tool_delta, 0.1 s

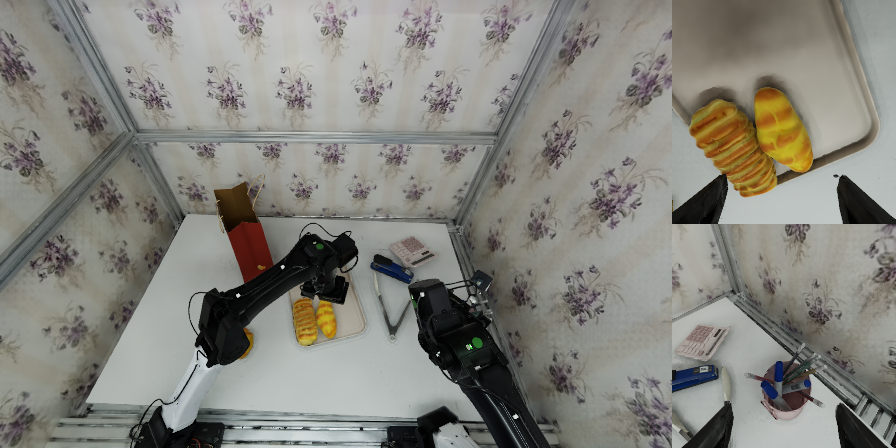R 297 595 312, 64 46 62, 70 0 -71, 70. L -20 754 412, 5 99 8, 97 -3 -24, 72. Camera 873, 1 73 68, 100 -1 0

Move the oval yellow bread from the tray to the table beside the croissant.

R500500500500500500501 L501504517505499504499
